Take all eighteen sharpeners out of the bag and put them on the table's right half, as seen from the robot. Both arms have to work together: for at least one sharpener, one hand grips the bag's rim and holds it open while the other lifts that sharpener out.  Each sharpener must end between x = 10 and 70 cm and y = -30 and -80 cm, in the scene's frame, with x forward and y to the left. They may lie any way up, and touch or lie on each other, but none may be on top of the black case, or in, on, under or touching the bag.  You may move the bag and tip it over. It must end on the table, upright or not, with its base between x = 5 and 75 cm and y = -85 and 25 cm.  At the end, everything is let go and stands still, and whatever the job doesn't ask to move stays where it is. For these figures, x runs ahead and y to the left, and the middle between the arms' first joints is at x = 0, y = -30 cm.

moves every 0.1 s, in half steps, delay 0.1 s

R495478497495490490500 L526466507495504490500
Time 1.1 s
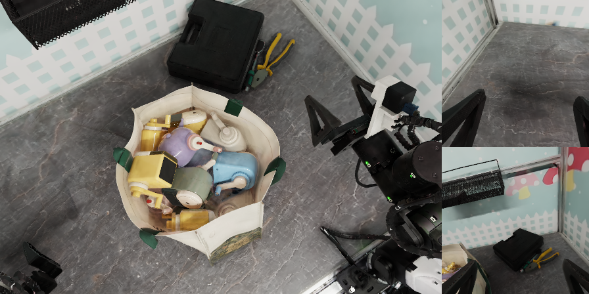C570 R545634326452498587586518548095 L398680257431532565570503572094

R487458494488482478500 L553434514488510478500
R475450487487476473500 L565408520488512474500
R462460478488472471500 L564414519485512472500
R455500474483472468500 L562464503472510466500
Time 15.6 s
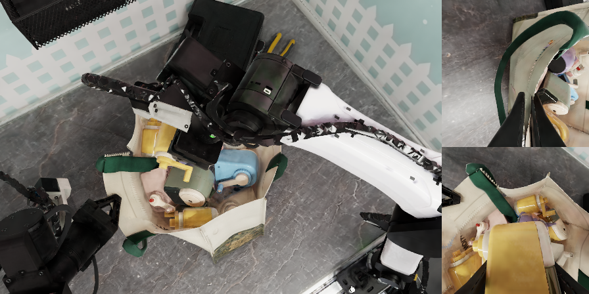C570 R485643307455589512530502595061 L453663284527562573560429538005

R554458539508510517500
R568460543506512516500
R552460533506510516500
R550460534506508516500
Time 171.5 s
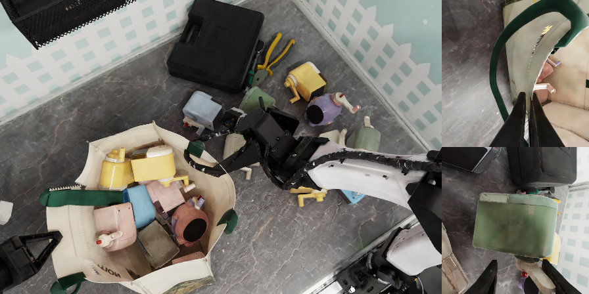C570 R527689337499566575533429562049 L430662268552562558567427517003

R486368413474486515500
R485382408466480512500
R485394400462476507500
R486398399461472506500
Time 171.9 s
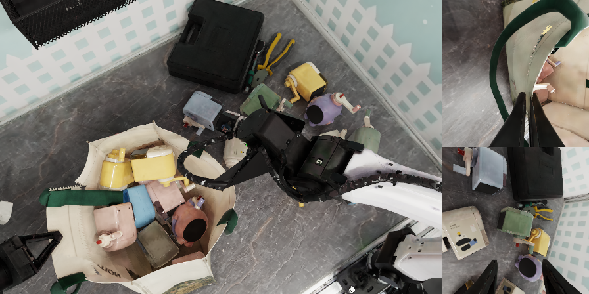C570 R521665323485573567532440573049 L430662268552562558567427517003

R479392402461470509540
R474386406464468513540
R457390414465464514526
R440398419468462513507
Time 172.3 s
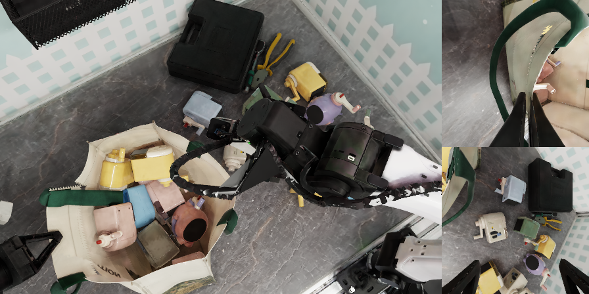C570 R515649312471579554525452584089 L430662268552562558567427517003

R428438431472464511500
R422476439477466507500
R425498446480468506500
R446492461487476506500
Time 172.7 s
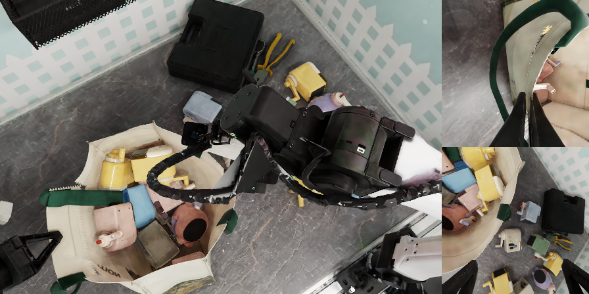C570 R503640303459583538514464592094 L430662268552562558567427517003

R442492468493478512500
R435496468495478516500
R415502465493476519500
R429502474495480516500
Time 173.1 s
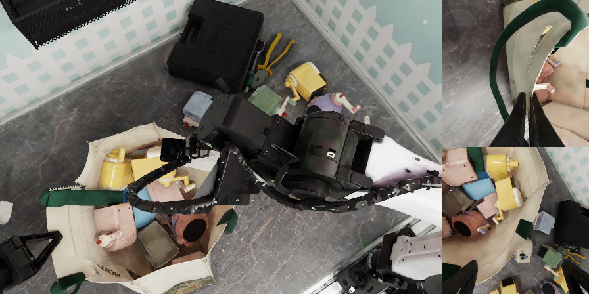C570 R493643297453584528505470595094 L430662268552562558567427517003

R428510476495480518500
R426512475496478521500
R416522468496476521500
R431520475497480517500
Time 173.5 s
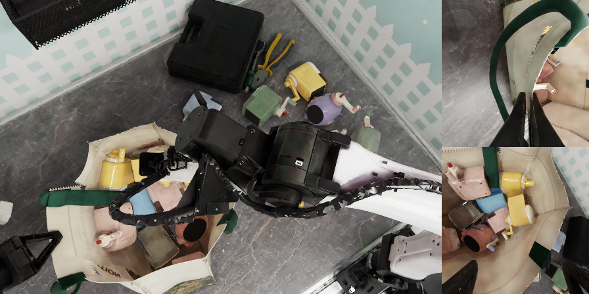C570 R485647294448582523500473596094 L430662268552562558567427517003

R432524473495480518500
R434526470496478521500
R426534463495474523500
R437524469496478521500
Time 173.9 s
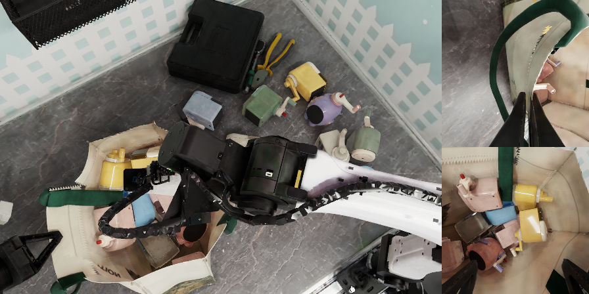C570 R476654290443580516494476597094 L430662268552562558567427517003

R438524468497478524500
R438524463497478527500
R435530457499476528500
R444524462498478525500
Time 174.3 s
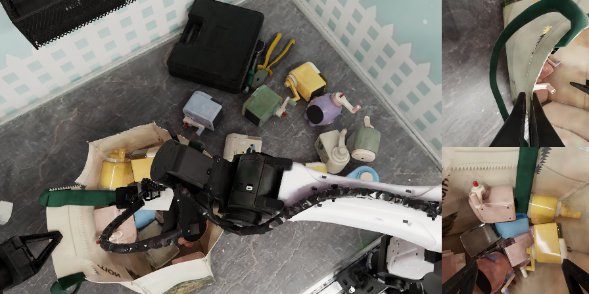C570 R470663285437577508487479597094 L430662268552562558567427517003

R449516468498480525500
R455504474500482526500
R458502473501484524500
R462504474502484520500
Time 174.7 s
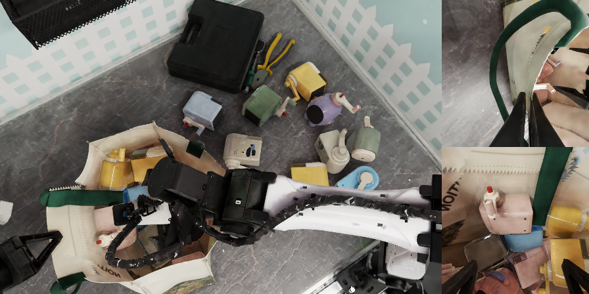C570 R465670280431573503482479596094 L430662268552562558567427517003

R467502477501486517500
R471498482501488517500
R476498485500488514500
R476498485500488514500
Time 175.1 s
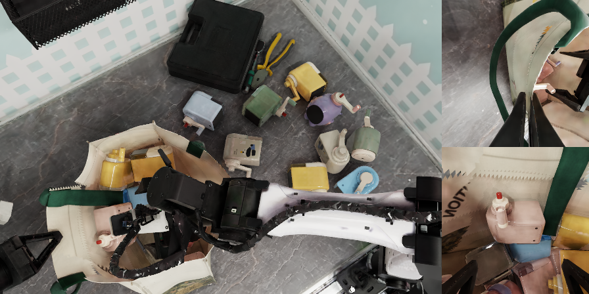C570 R462673277428569500479478595094 L430662268552562558567427517003

R477498483501490513500
R480500483501490513500
R484496485501490510500
R485492490501492510500
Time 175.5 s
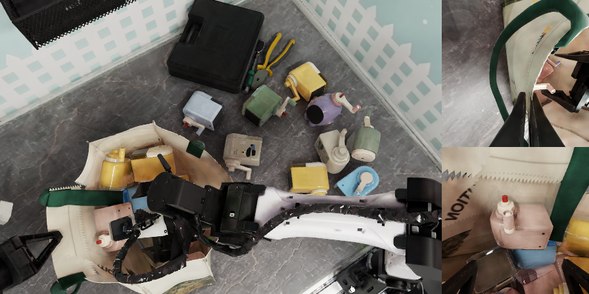C570 R461675275426567498477478595094 L429662268552562558567427517003

R486490496501492510500
R489490495500494507500
R490492496501494506500
R490492496501494506500
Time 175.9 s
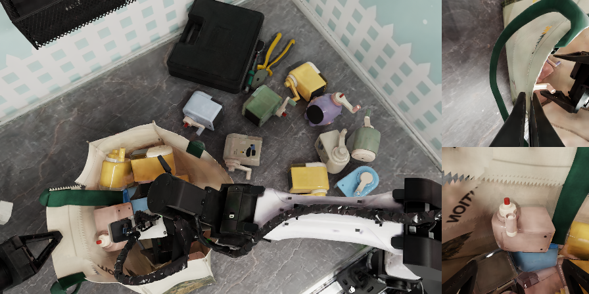C570 R460674275425566497477478595094 L429662268552562558567427517003

R490492496501494506500
R494492498500496504500
R496492500
R496494502
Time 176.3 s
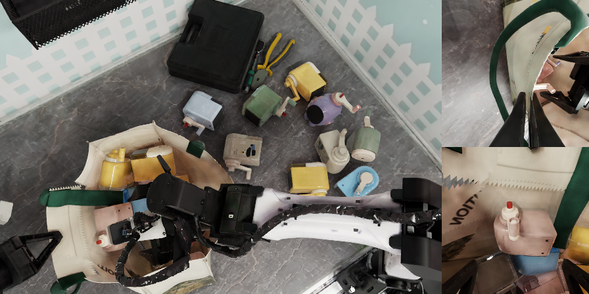C570 R459674274424565496475477594094 L429662268552562558567427517003

R498496503
R498496503
R499496502
R499496502
R499496502
R499496502
R497496501
R497496501
hold
R477512507503506499500
R454530513504510498500
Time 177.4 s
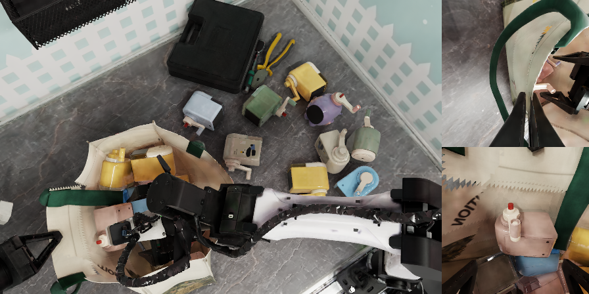C570 R459674274424565495475477594094 L429662268552562558567427517003

R444544514504510498500
R445548508504508498500
R458534502503506499500
R464516501502506504500
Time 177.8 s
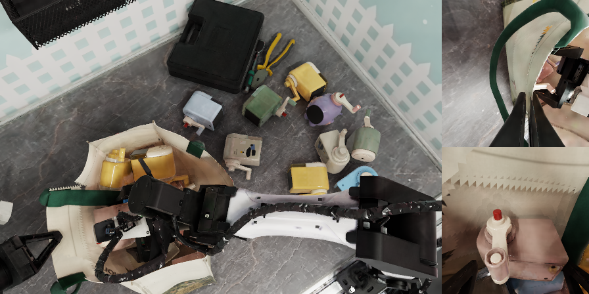C570 R450683276426567498476477594094 L429662268552562558567427517003

R476504501501506506500
R483500501501504503500
R488500500
R493500500
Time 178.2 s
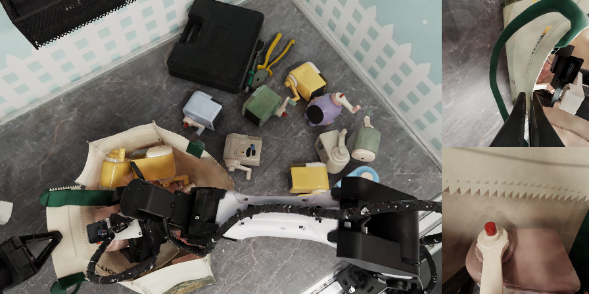C570 R447683276425566498477476594094 L429662268552562558567427517003

R497502501500504500494
R497502501500504500494
R499502502500504500488
R498502503500504500488
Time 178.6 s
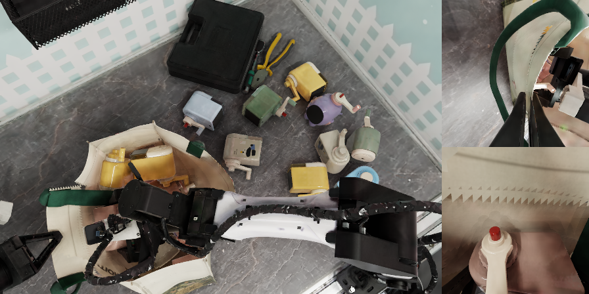C570 R447683275425566498477476594088 L429662268552562558567427517003

R498502503500504500488
R498502503500504500494
R498502503502502501494
R499488502502502501494
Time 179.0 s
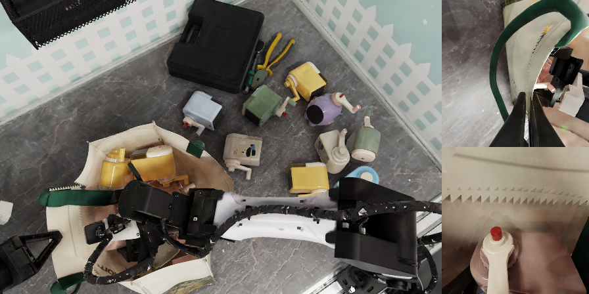C570 R447683275425566498477477595086 L429662268552562558567428517003

R499472502502502501504
R499446502
R500420500
R500398496
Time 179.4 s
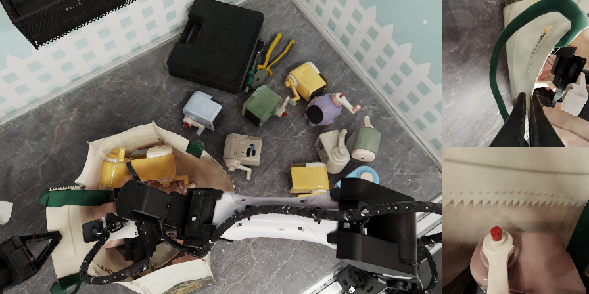C570 R447682276426567501479476595086 L429662268552562558567428517003

R500378496500496507500
R500388493501496510500
R504408493501496510500
R510432492501496510500
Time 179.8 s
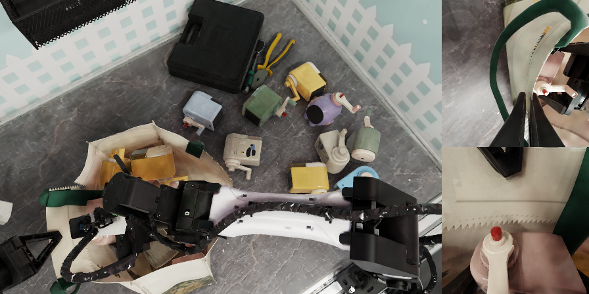C570 R445672277426568501480476595086 L429662268552562558567428517003

R513450491500496507500
R510450492500496507500
R508450491500496507500
R507452493499496509500
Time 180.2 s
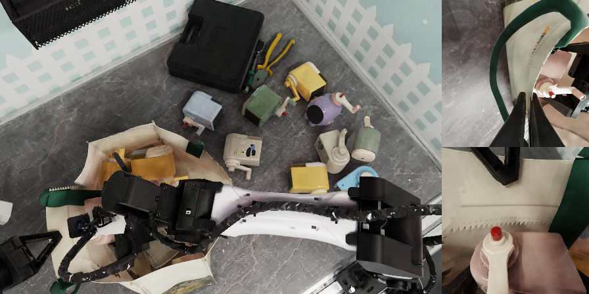C570 R446671277427568501480477595086 L429662268552562558567428517003

R502462494500496507500
R499480494500496504500
R499500494
R498506496
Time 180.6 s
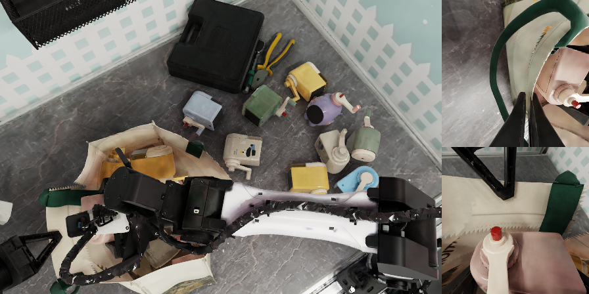C570 R447665276424565501480476595086 L429662268552562558567428517003

R497506498
R498506499
R498506499
R497506501
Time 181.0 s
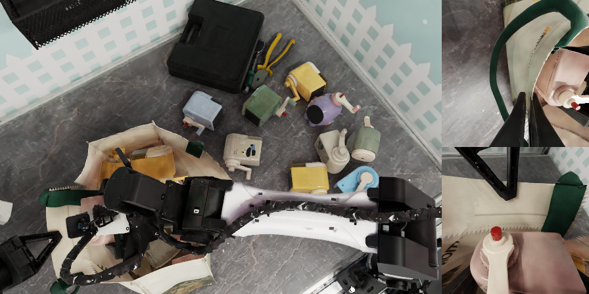C570 R447665276424565500479476595086 L429662268552562558567428517003

R497506501
R497506501
R497506501
R499508502
R499508502
R500508500
R500508500
R518470521502504501500
R537430542502508504500
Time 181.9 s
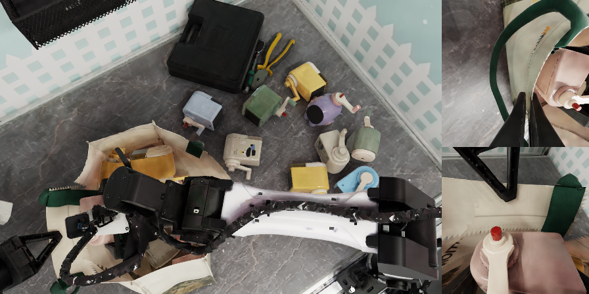C570 R447665276424565500479476595086 L429662268552562558567427517003

R552394564503512507500
R563356580504516512500
R548370563505512515500
R548378563505512515500
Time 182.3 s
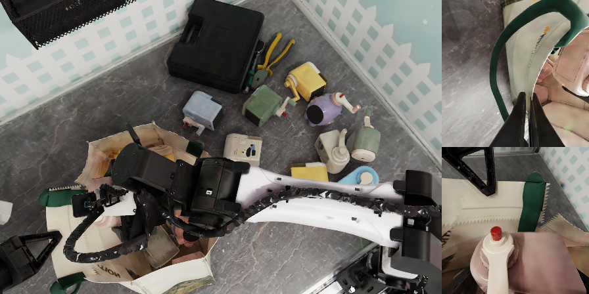C570 R452655284424565505484475596086 L429662268552562558567427517003

R552400568504510509500
R552420575502510504500
R549422583501512506500
R547424579502512508500
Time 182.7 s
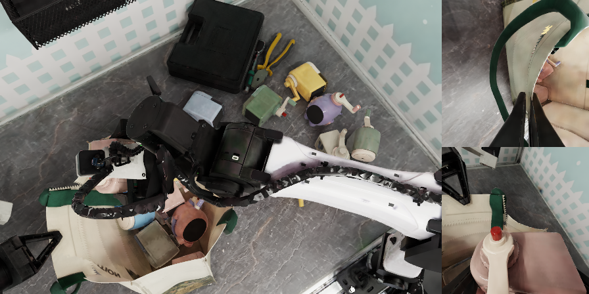C570 R456642296421561510492473596086 L429662268552562559567427517003

R536440549502506508500
R531454548501504506500
R529460559501506506500
R528456575502508508500
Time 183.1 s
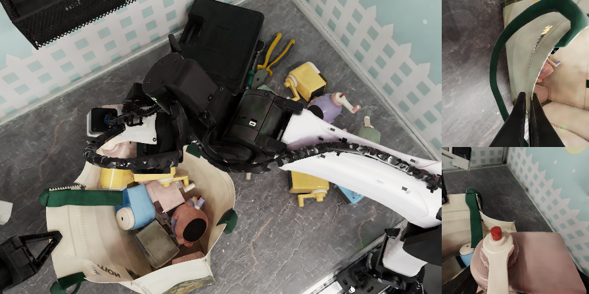C570 R460635306421559515497472596086 L429662268552562559567427517003

R522470566502508508500
R515502566500508504500
R508526566499506502500
R505532579501508503500
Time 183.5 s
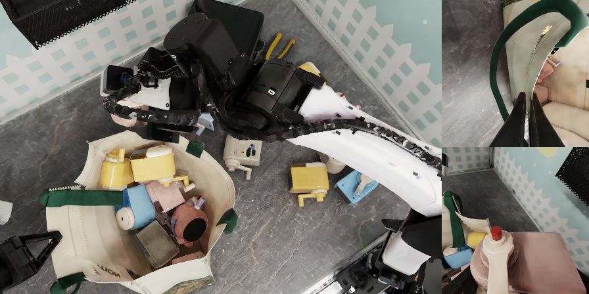C570 R464631319420556520504471596086 L429662268552562559567427517003

R503522566501506506500
R503526566503508507500
R499536558505508508500
R497556562503508507500
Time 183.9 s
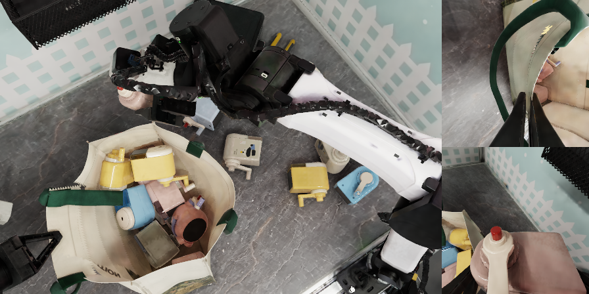C570 R465635328420555523508471595086 L429662268552562559567427517003

R497558553501508503500
R496566552499510502500
R494566551501510503500
R492574554500512504500
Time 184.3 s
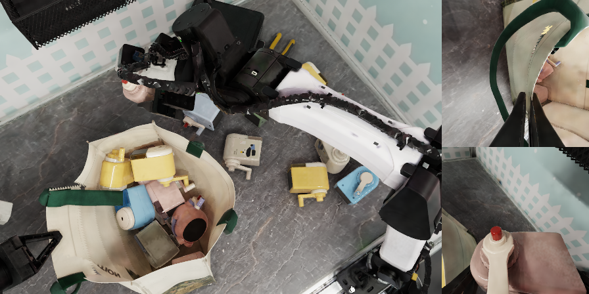C570 R464645335421555526511471595086 L429662268552562559567427517003

R496562547501512503500
R495568549499514502500
R492568550496516502500
R488576556496518502500
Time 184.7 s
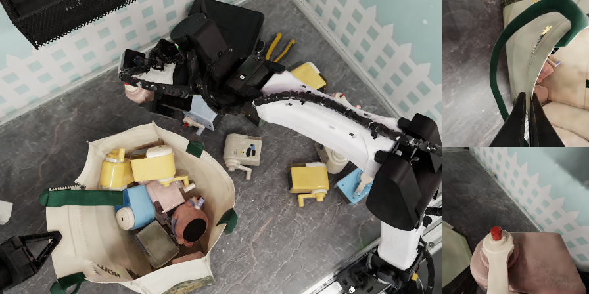C570 R462654340422556528513471595086 L429662268552562559567427517003

R495566549496518500500
R498570548494520498500
R496566547493520500500
R490570553493522500500
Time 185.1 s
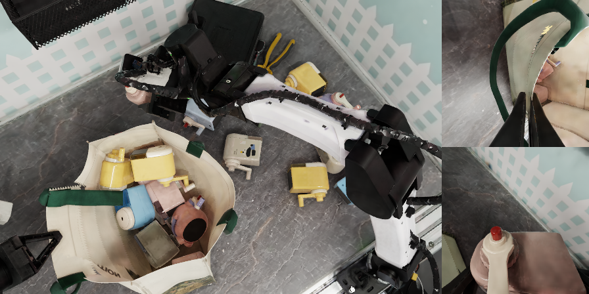C570 R459667345424558530518475595086 L429662268552562559567427517003

R494556546494520501500
R497554543491524499500
R498552541489526498500
R494556543488528500500
